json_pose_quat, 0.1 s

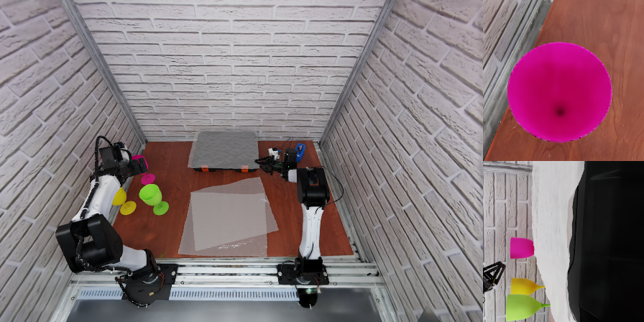R 511 -144 94, 32 93 -15, 1 -17 -99, 24. L 397 445 200, 68 24 -69, 33 -94 0, 94. Camera -123 -50 891, 63 -1 -78, 0 -100 1
{"right": {"position": [0.511, -0.144, 0.094], "rotation": [0.637, -0.753, 0.101, -0.128], "gripper": 0.024}, "left": {"position": [0.397, 0.445, 0.200], "rotation": [0.065, -0.906, -0.156, -0.388], "gripper": 0.094}}

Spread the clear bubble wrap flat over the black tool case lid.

{"right": {"position": [0.510, -0.150, 0.094], "rotation": [0.634, -0.754, 0.116, -0.128], "gripper": 0.025}, "left": {"position": [0.425, 0.458, 0.179], "rotation": [0.065, -0.904, -0.157, -0.391]}}
